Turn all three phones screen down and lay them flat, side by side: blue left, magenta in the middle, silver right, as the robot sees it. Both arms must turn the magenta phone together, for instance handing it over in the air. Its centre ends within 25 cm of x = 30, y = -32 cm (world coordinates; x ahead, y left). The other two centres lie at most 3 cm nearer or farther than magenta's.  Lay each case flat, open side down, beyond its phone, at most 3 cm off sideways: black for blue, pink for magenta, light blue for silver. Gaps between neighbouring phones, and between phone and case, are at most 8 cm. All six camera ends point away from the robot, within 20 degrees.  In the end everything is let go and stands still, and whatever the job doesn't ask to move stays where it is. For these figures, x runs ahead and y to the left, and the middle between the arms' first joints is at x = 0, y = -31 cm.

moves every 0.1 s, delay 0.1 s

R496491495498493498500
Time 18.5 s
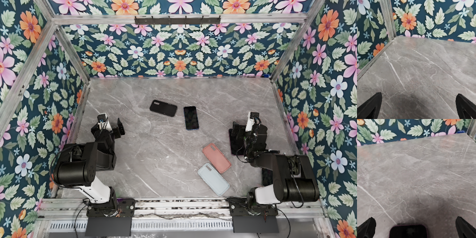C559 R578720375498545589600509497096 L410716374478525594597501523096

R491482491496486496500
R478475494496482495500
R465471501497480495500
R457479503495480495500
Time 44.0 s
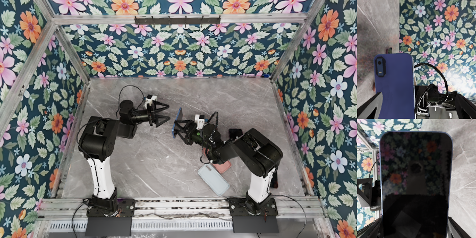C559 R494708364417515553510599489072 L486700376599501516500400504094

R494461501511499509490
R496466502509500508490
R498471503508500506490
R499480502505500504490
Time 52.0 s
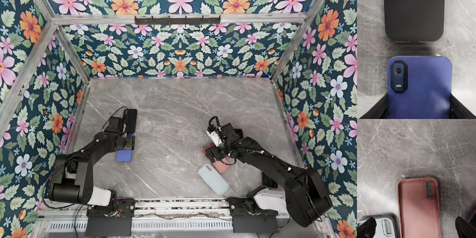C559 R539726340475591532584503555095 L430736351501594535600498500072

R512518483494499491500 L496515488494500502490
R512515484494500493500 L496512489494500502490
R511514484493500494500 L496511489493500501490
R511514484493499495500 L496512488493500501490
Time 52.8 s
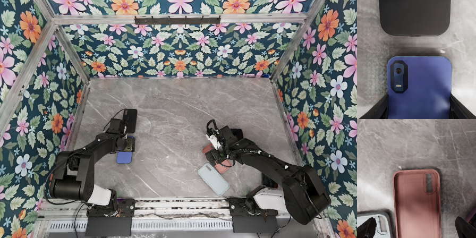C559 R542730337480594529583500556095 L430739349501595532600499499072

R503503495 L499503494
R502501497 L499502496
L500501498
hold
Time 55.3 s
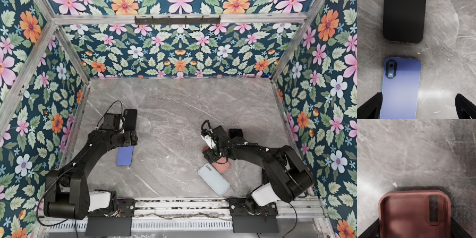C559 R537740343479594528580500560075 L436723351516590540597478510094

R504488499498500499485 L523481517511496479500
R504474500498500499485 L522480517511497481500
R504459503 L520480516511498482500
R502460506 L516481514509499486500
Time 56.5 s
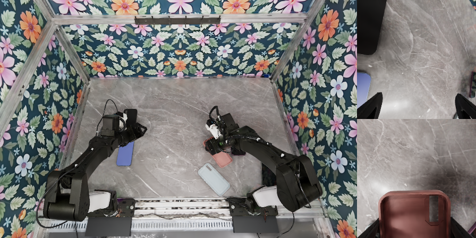C559 R536723346464591522585522549075 L451718359548569555575435515094

R468464526498511531490 L529476517509505476500
R466465529499511532490 L530474516510506476500
R465467530499512532490 L530472515510507476500
R465467532499512532490 L530472513509508476500
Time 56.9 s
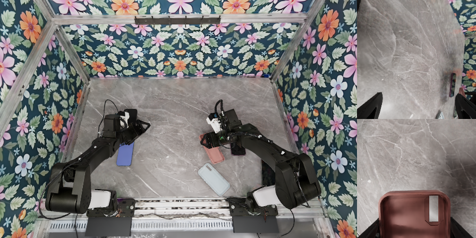C559 R529718351446581522582544537075 L457716362560557557561422514094

R465467532499512532490 L530472512508510476500
R466469532499511532490 L530471511509511476500
R467469531499511533490 L531471509508512476500
R468471530499511533490 L531470508508513477500
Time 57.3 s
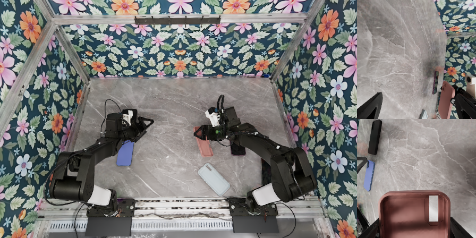C559 R520714358431567527572565524075 L463715366572543554545411512094

R469470530499511532490 L530469506508514478500
R468467530500511532490 L529467506508515478500
R468464531502511533490 L529465506509516479500
R467463529502510533490 L529462506509517480500
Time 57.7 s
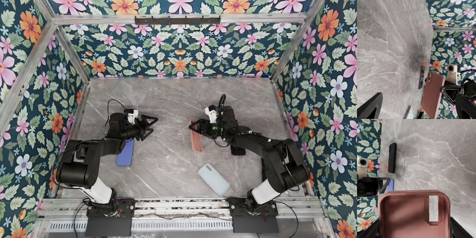C559 R514714365421551534557582509075 L470714368583530548528405512094

R466461527503510533490 L529460505510518481500
R467458527503510533490 L528461503509519482500
R476459522506507526490 L521467500509516486500
R480458521506508524490 L519470498508516488500
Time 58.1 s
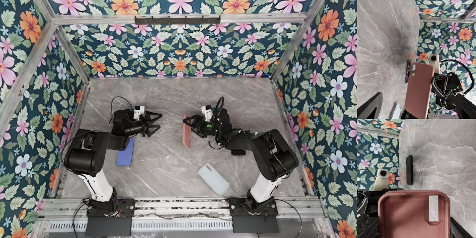C559 R505712371415534540536593499075 L477710370591517538514401509094

R483458520506508523490 L517471496508515490500
R482462519506508522490 L518473497507515490500
R487466515506506517490 L513477496507512493500
R489464514507506516490 L511479495507512494500
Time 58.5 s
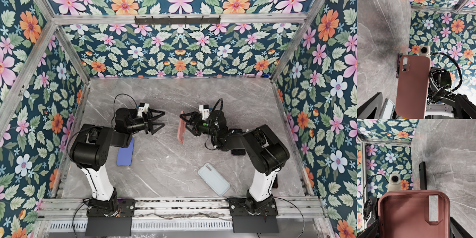C559 R500710374414523546523597494075 L481706371595509530507401509094

R491460514508505516490 L510480495507511495500
R489462513508505515490 L510481496507511495500
R489465512507504514490 L510483495506511495500
R489463512508504514490 L510484494506510496500
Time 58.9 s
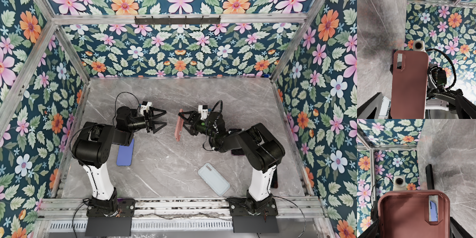C559 R499708375415517549515599491075 L483704370597506524504400509094

R489461513508504515490 L509484495506510496500
R491462512509504513490 L508485495507509496500
R493464510509503511490 L506487496507507497500
R495466509509502509490 L504488496507506498500
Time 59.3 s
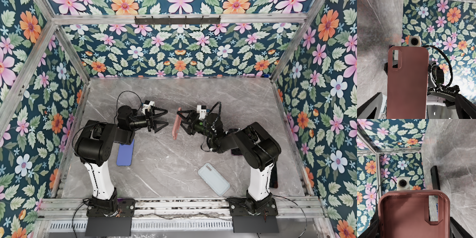C559 R497707376416513552509599490075 L485703370598503520501400510094

R496467508509501508490 L504488496507505498500
R496469508509501508490 L503488496508505498500
R496469507510501507490 L503488497508505498500
R497473506509501506490 L502491497507504499500
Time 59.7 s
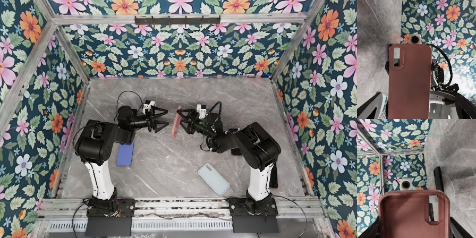C559 R496703378416508553505600492075 L485701370598502517500400507094

R498481503506500504490 L502495498504503500500
R499490501504500502490 L501498498
R500495500
R500498500
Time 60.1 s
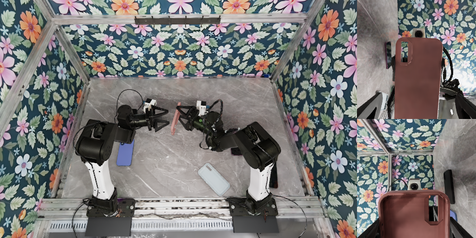C559 R496698379416502554501600498075 L486700369599501514500400503094

hold
hold
hold
hold
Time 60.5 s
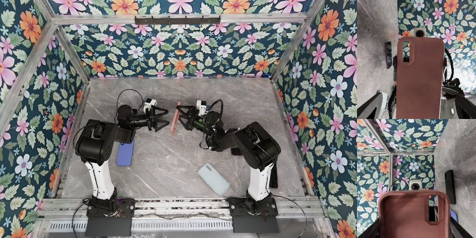C559 R496698379416502554501600498075 L486700369599501514500400503094

hold
hold
L500498501
L500498501
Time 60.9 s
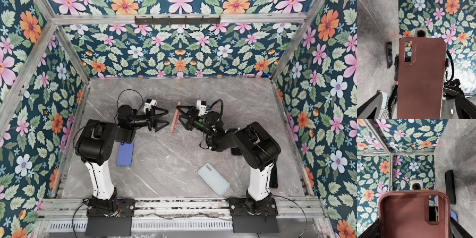C559 R496698379416502554501600498075 L486701369599501514501400504094

L508498499
L517498496
L523498495
L524498495
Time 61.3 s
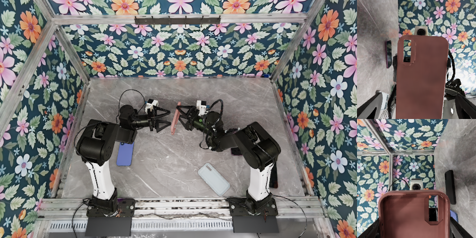C559 R496698379416502554501600499075 L490701367599501512501400504094

L519498498501497499500
L514498500501496499500
L508498502501496499500
L503497503501497499500
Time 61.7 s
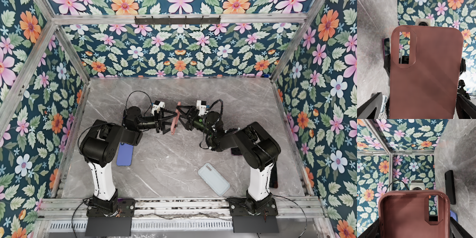C559 R496698379416502554502600499075 L496701366599501513501400504094

L500498503
L499498503
L499498502
L499497502
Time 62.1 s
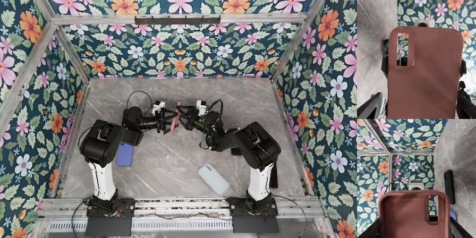C559 R496699379416502554502600498075 L496701366599501513501400504094

L499498502501498500463
L499499501500499500463
L499499500500499500480
L500499500500500500484
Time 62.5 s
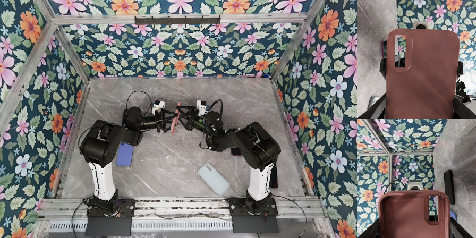C559 R496699379416503554502600498075 L496701367599501514501400503075

L500499499500500500484
L500499499500500500484
R501499499500500501522 L499499500
R503499499500500501522
R510499498500500501517 L495499500
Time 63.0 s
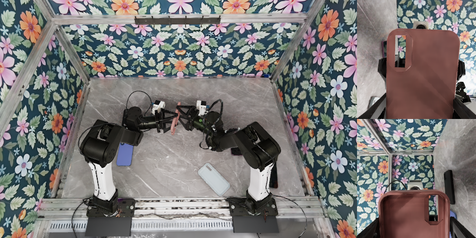C559 R496699379416503554502600498095 L496701367599501515501400503075

R517499496 L492499500
R524500494499500498500 L487500501500498501490
R529500492499499495500 L481501503500495503490
R533498490499499489500 L476503505500489508490
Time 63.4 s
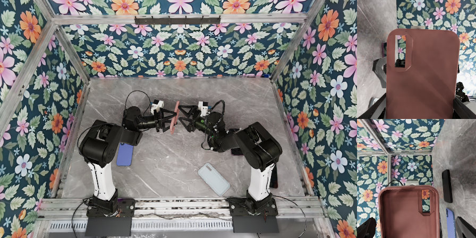C559 R500699378416504554503600497095 L493700368598501517501400503075

R535504487498497484500 L474506508500484512490
R537514484496497479500 L473511511500482516490
R538523482493496476500 L472518514498481520490
R538532480491496474500 L471526516496482523490
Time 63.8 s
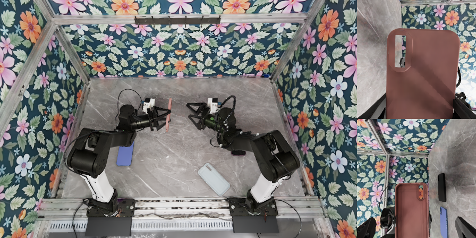C559 R511694377417514555517599501095 L486696370594510533511401499075

R537536478490496473500 L470531515495483525490
R537536477489496473500 L470531516496485527490
R537534476490496474500 L471527517497487528490
R537529477491496475500 L472525517497490529490
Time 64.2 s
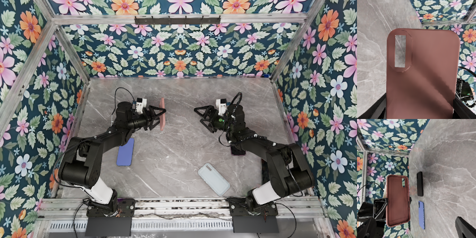C559 R522700373423537552541591496095 L478703375582532547534406506075

R537525478492495475500 L472525515497492530490
R538525478492496475500 L471527513496494530490
R539525478492496475500 L471528511495495531490
R540526476492497475500 L472531510494497531490
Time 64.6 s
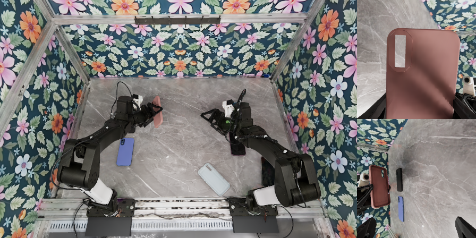C559 R532704369432555549560580496095 L471706380566553553557418510075

R540526476491497475500 L473534510493498531490
R540525476492497475500 L476541508491500531490
R540524476492497475500 L477545506490502532490
R540524476492498475500 L478545504489503531490
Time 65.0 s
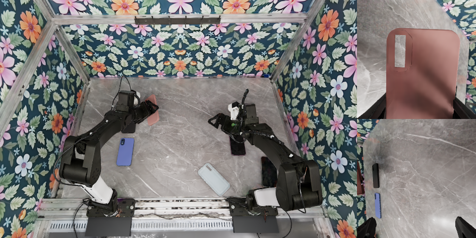C559 R543709364445571545577563495095 L463712385547571553577438515075

R540524476493498475500 L481543503489505531490
R540524477493498475500 L483543501489506530490
R540524477493498475500 L484543500489507530490
R540526477492499475500 L484544497488508530490
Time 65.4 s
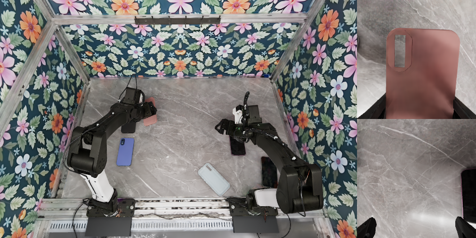C559 R553715360462583542590543496095 L459721387528584546591462514075

R540528476492499475500 L485544496487509530490
R530523479493500482500 L488534495489507522490
R528526478492500483500 L489532493489507520490
R525527478492500485500 L489530492489506519490
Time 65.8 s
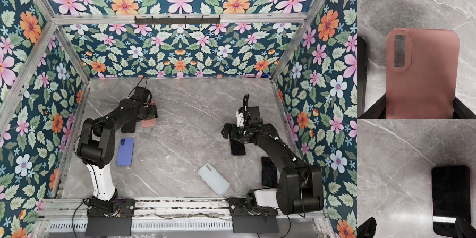C559 R561719358478589541597525497095 L457729388512591539598484509075

R525527478492500485500 L491530494489506518490
R520523479492501489500 L493527493490505514490
R516522483493501490500 L493525491491503510490
R513522484493501491500 L493521491492502507490
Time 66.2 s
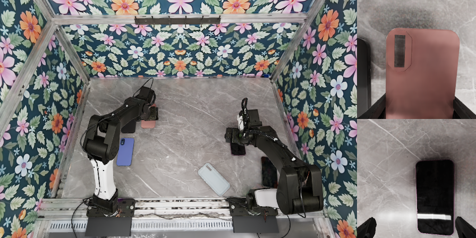C559 R566723356488591539599514498095 L456733389502594534600496505075

R511523484493501491500 L494521492493501505490
R511523485493502492500 L496521493494501504490
R509524486493501492500 L496521493494501504490
R508524486493501493500 L496522493494501503490
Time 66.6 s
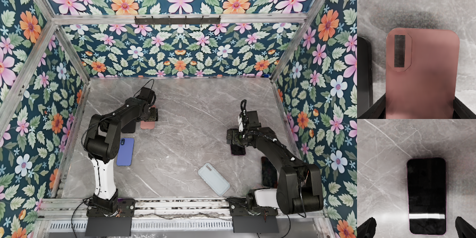C559 R568725355495592538600507497095 L455734388501594534600497505075

R508524485493501493500 L497523493494501503490
R507521485493501494500 L497523493494500503490
R506518486493501496500 L496522492494500503490
R505516487493501497500 L496520492494500503490
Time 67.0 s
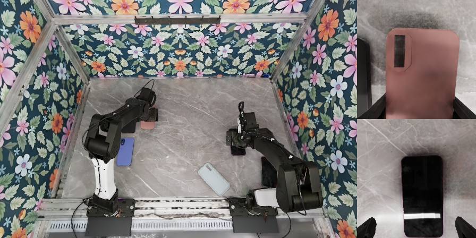C559 R569727355499593538600502497095 L455735389501594534600497505075

R504516486493501498500 L496519491494500503490
R504515486493501498500 L496520491494500503490
R503515486493501498500 L496519491494500503490
R503513487494501499500 L496517491494500503490
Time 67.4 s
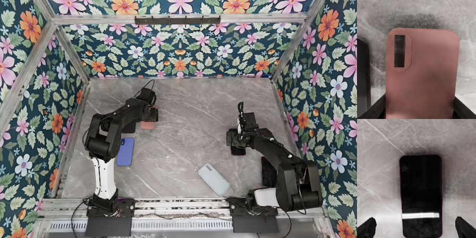C559 R570729354500593536600501497095 L455737389500595532600498505075

R502509490495501499500 L497512493496500502490
R501505493 L498506494497500501490
R501502496 L499502495
R500501497 L499501497
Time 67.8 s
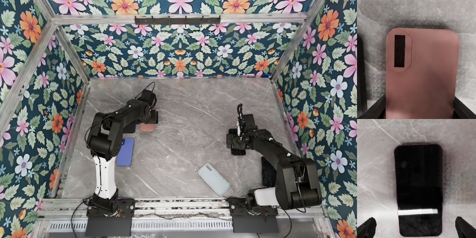C559 R570731352501594533600500497095 L454740387499596530600500505075

R500500498 L500500498
hold
hold
hold
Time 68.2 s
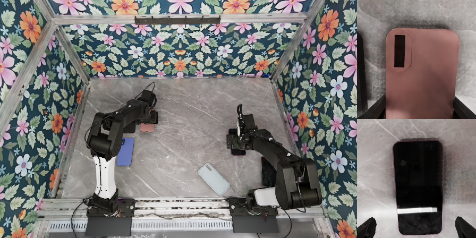C559 R570731351501595532600500497095 L454740387499596529600500505075

hold
hold
R502508502501499500500 L500500500500501500514
R504517503 L500500500500501500507
R505522503501498500500 L500498500500500500518
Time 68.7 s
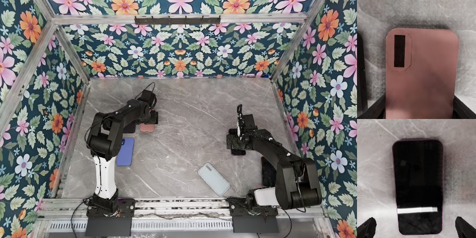C559 R570733351501595531600500497095 L454740387498596529600500504084

R505521505502497500500 L501497500500500500511
R504515508504497501500 L501490501501500500508
R502511510505498501500 L501483502
R500509509504498501500 L501470503
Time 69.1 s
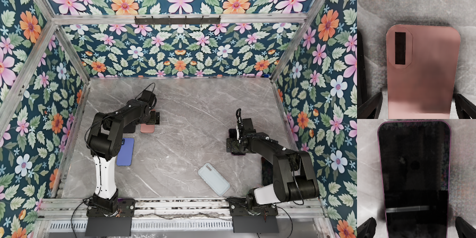C559 R572740350502595530600499498095 L454740386498596527600501504094

R500507508504498501500 L501458504
R500505505502498501500 L503454506504499497500
R501505501 L503455506506498494500
R502505499 L504460504508496489500
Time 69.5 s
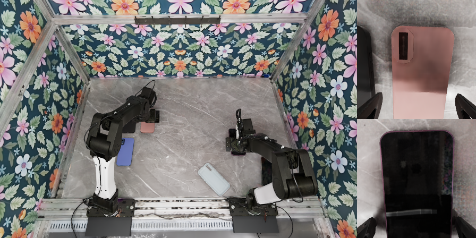C559 R571740352501594533600500498095 L454733386498597526600501504094

R502505499 L506464503509494484500
R502505498 L509467502510492480500
R502505498 L509469503511491478500
R502505497499499500461 L511469506511491476500
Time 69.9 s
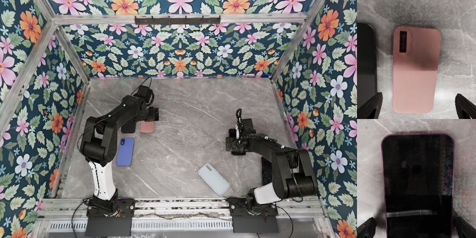C559 R571740353500594534600500499095 L455728383508595530599489509094

R502504496499500500461 L514467507512492475500
R502503495498500500479 L517466508512492475500
R502502494498500500485 L518466507512493474500
R500491494498500500485 L519466507512494474500
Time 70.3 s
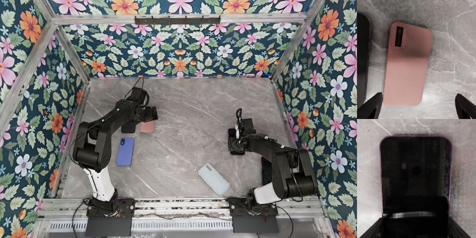C559 R571740354500594534600501500072 L458725382522591536594471516094

R498480495498501500485 L518467507512494473500
R489468496498501504490 L519466508512495473500
R481457501501502509490 L519465508512496473500
R481459508504502510490 L517466510511498479500
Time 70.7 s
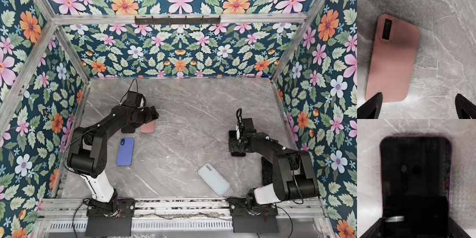C559 R570737350499596529600501499072 L462723380537583541585452521094

R473458511506503516490 L516466509511498479500
R466460511506503521490 L517466508512499478500
R469466510506503519490 L514469506511499480500
R463463513508503522490 L515467507511500479500
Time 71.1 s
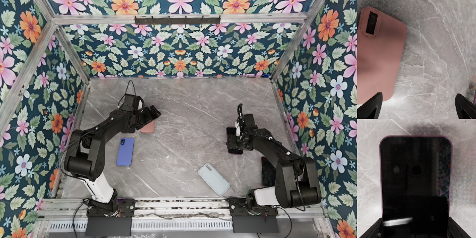C559 R564730351487595530599514496072 L465721379547576545576439522094

R458461515508503525490 L516463509511501477500
R463463515508502522490 L514464508511501481500
R459460518510502524490 L515464506511502479500
R454458520511503527490 L516463505511502478500
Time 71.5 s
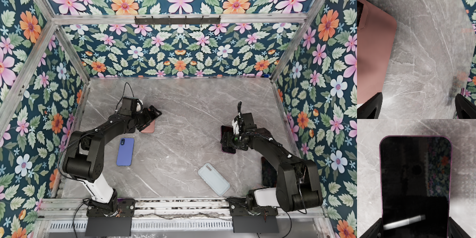C559 R555727351473591530595531492072 L468719379557568547567429522094

R460460520512503523490 L514465505511502481500
R456460521512503525490 L514463505511503480500
R453460520512503528490 L516460505511505478500
R459464518511502524490 L514463504511505481500
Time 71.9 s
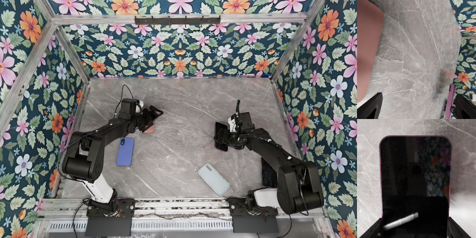C559 R545722354458584535587548490072 L471717379566558548556419520094

R456464516511502526490 L514464502510506480500
R453462517511503528490 L515465501510507478500
R459464516511502525490 L513469501509506481500
R455461517512501527490 L513470501509508481500
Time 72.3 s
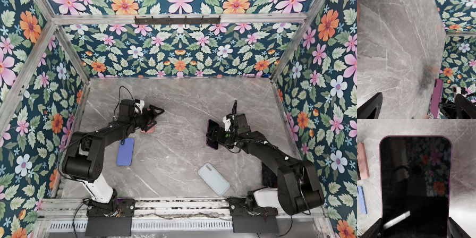C559 R534720354444574538576564487072 L474713378575545548543411517094

R452459520513502529490 L515472500508509480500
R458462518512501525490 L512476499507508483500
R455461518512501527490 L512477497507510483500
R453457520513502529490 L513474497507511482500
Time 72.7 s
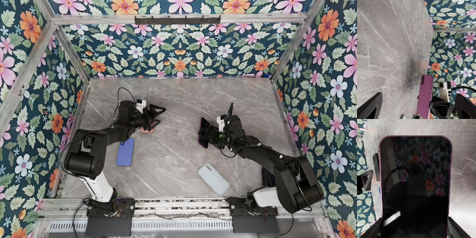C559 R525717356434562542563576485072 L478711378583534545531406514094

R459458518513501526490 L511475498508510484500
R456455517513501528490 L511475496507512484500
R454450519515503531490 L512474494507514484500
R460451517515502527490 L509475494507512486500
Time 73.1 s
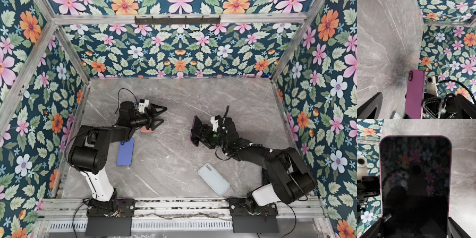C559 R513716359425549545547587484072 L481709378590522538519403512094

R461450516515503527490 L509474495508513487500
R465445519516504527490 L509471496509514487500
R464445518517504528490 L509472496509514488500
R473448515515502523490 L507474497509511491500
